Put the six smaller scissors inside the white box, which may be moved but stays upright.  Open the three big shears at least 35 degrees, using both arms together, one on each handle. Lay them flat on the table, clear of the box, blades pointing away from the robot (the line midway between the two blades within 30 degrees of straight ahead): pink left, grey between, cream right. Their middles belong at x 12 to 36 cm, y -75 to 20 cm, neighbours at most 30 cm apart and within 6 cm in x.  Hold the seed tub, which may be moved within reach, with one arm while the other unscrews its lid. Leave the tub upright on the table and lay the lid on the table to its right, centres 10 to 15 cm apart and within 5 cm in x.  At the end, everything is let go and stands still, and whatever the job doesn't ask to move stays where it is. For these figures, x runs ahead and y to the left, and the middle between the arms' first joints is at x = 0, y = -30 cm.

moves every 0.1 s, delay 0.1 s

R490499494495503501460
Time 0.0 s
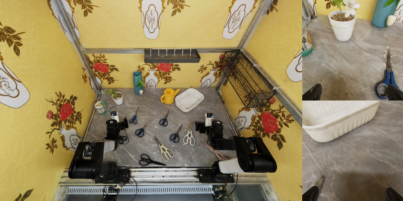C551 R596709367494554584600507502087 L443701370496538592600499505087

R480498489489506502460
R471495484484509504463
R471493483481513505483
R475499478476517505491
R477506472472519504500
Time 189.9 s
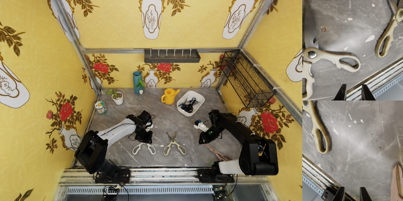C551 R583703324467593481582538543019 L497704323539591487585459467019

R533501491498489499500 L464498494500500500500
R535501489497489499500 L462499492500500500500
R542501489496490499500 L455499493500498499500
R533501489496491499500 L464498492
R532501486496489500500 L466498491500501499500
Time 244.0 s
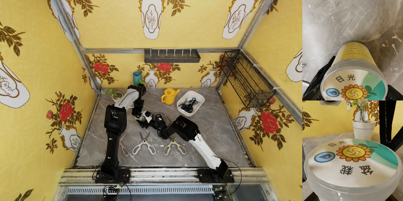C551 R478713380415507553553501585071 L479704380499600500512500599080

R500496501 L499499498499486500490
R499497500 L499499498499492500490
R499497500 L499494498499494500490
R499497500 L499490498499496501490
R500497501 L499488498499497501490
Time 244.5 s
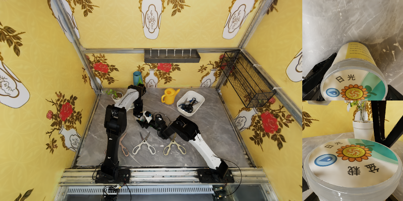C551 R478713380415506553553501585071 L479704380499600500498500600080

R500498501 L499486498
L498487498
R499504500 L498487498
R499506500 L498487498
R499507500 L498488498
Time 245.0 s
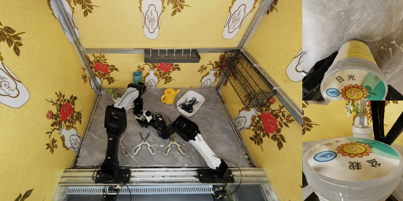C551 R478710380415503553553501585071 L480700380499600500497500600080

R500508499498500497490 L498491498
R500508499498500497490 L498494498
R500507499 L499496501
R500505499 L499496503
R500503499 L499496504
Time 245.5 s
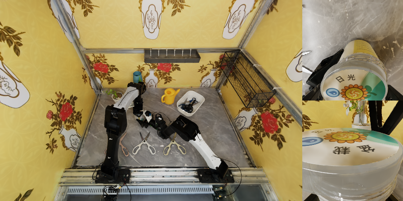C551 R477712381416505554554501584071 L480698379498600498497502600080

L499498504
L498501502
L498502501
L498502501
hold
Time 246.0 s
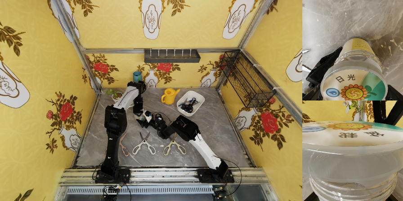C551 R477712381416506554554502584071 L480697379498600499496501600080

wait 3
R500503499
R500504499
R500504499501500500517
R500504499501500500517
R501504500501500500515
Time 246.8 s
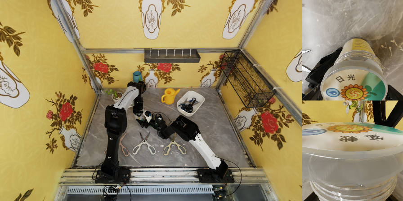C551 R477712381416506554554501584078 L480697380498600499496501600080

R501505500
R501505500
R500505499
R500506499 L500500500500507500490
R500507499 L500500500500515500490
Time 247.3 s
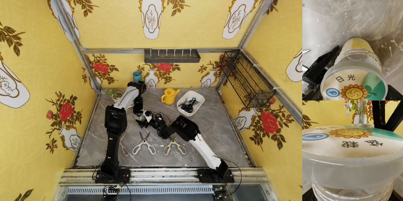C551 R477711381416505554554501584086 L480697380498600499497501600080

R502501499 L500500500500522500490
R503494499 L500500501500526500490
R507487496 L500500500500527500490
R511480492 L500500500500528500490
R521475486 L500501500500528500490
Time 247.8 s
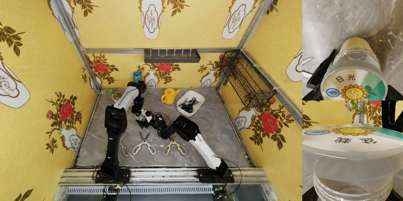C551 R478711380416505554554501584086 L480697380499600500520501598080

R528471481 L500501500500528500490
R526477485 L500501500500522500490
R529479484 L500501500500520500490
R531479483 L500501500500520500490
R532480480 L500501500500519500490
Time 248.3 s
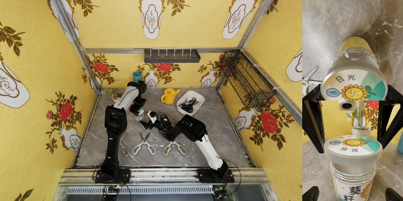C551 R488705374416507554555501584086 L479697380499600500545501589080

R533475481 L512502499500518500490
R535472482502498502500 L524502498500517500490
R538474481 L533503497500516500490
R540476486500498500500 L542504496500517500490
R541479489499497499500 L544505494499517500490
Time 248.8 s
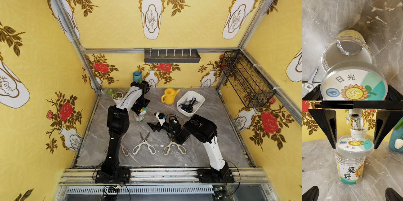C551 R502699367417508555555501584086 L486697379499600501562500579080

R542482491498497497500 L543505495499517500490
R543488494497496495500 L541509495499516500490
R542495495495495493500 L538513494499515500490
R542500495493494491500 L536516494498515501490
R542505494491493490500 L526525495499511501490
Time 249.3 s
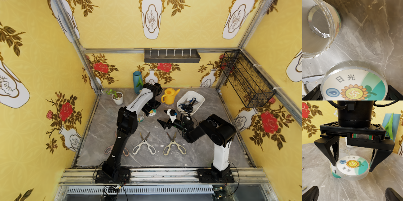C551 R520688368417508555555499583086 L503700378500600501576499565080

R541506492490493490500 L516533497499508500490
R538509491490493491500 L506536498499505500490
R524514488490493492500 L505524503502503499490
R511517486490493494500 L506519508504502497490
R501518485491494496500 L505519508504502497490
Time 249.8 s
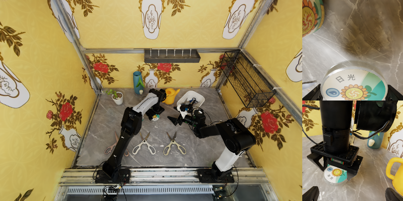C551 R536684370417516553554497584086 L508712375497600497581504559080

R499515487493496497500 L503520505503502498490
R499510489495497498500 L504516505503502498490
R500509490495498499500 L504512505503502498490
R501507492496498499500 L503511505503501498490
R500503495 L502512503
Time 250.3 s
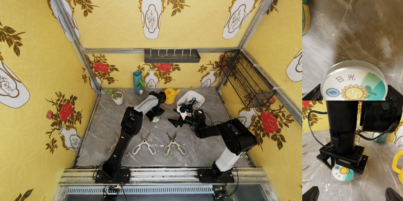C551 R536688368416521549550501586086 L509718376498600499581502558080

R500501498 L501509502
L502508503
L501509502
L501509501
L500510500
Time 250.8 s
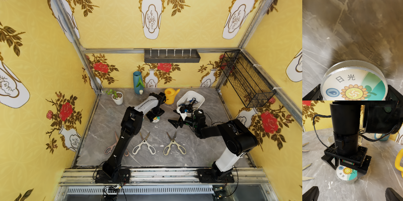C551 R536689367415522548549502587086 L509721377499600500581501558080

L500509501
L500508501
L500507500
L500506500
L500506499
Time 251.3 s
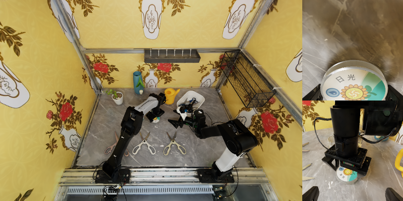C551 R536689367415522548549502587086 L510722377499600500581500558080

L500506499
L500505499
hold
hold
hold
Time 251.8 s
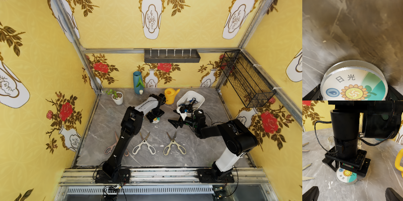C551 R536689367415522548549502587086 L509723377499600500581500558080

hold
L499499500500501500514
L499499500500500500508
L500499500500500500507
hold
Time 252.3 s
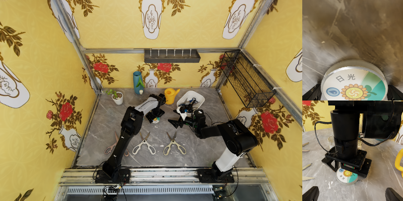C551 R536689367415522548549502587086 L509724377499600500582500557086

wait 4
L500493500
L500486500
L500475500
L500464501
L500448501
L499437498
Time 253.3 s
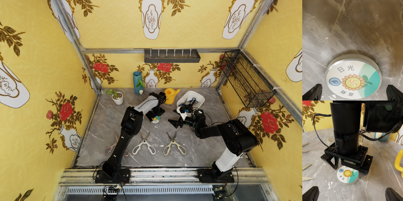C551 R536688367415522548549502587086 L510718377500600501582500557086

L498430496504500497500
L495433492507500495500
L493458488503500498500
L495469492503500498500
L499480497502500498500
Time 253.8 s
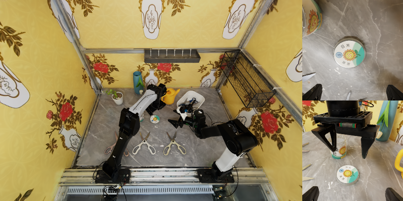C551 R536688367415522548549502587086 L510698378504600507582493557086

L499487499
L500487499
L501487500502500498500
L501487501503500498500
L501488501503500498500
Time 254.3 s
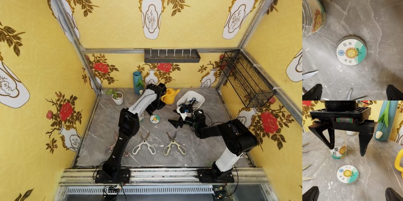C551 R536688367415522548549502587086 L510696377503600506582494557086

L501490500
L501494500
hold
L501503501
L500504501
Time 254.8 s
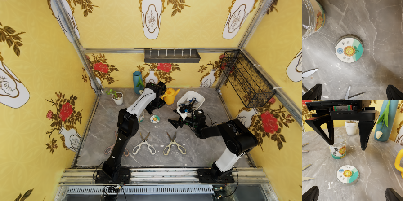C551 R536688367415522548549502587086 L510693377505599509582490557086

L500504501
L501504500
L501504500
L500504500
L499504500
L499504499
L500503499
L500502499
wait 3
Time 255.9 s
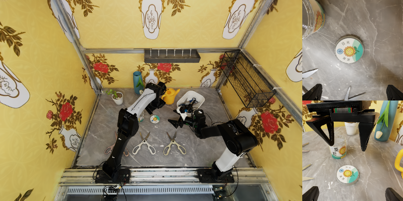C551 R536688367415522548549502587086 L510693377505599509582491557086

hold
hold
hold
hold
hold
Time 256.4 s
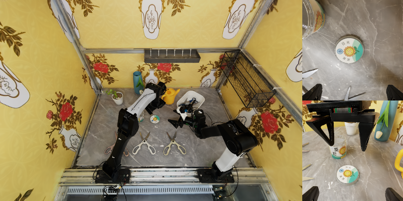C551 R536688367415522548549502587086 L510693377505599509582491557086

hold
hold
hold
hold
hold
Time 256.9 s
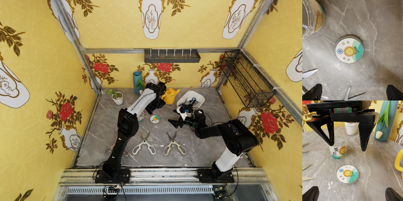C551 R536688367415522548549502587086 L510693377505599509582491557086

done
